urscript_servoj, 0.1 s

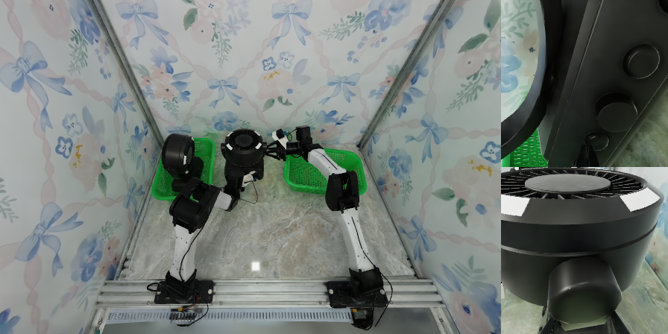R joints 14 154 137 -17 -66 -33, 573 -7 151, 11 97 -23, 99 -11 1, 35. L joints -25 122 57 38 -22 63, 500 144 52, 90 -1 -43, -41 -29 -86, 0. Camera -114 76 882, 63 0 -78, 0 -100 0
servoj([0.2407, 2.6837, 2.3913, -0.2990, -1.1510, -0.5687]) # right
rq_move(157) # right
servoj([-0.4364, 2.1235, 0.9899, 0.6623, -0.3899, 1.0952]) # left
rq_move(255) # left

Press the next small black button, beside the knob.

rq_move(255) # right
servoj([-0.4393, 2.1487, 1.0065, 0.6485, -0.3930, 1.0789]) # left
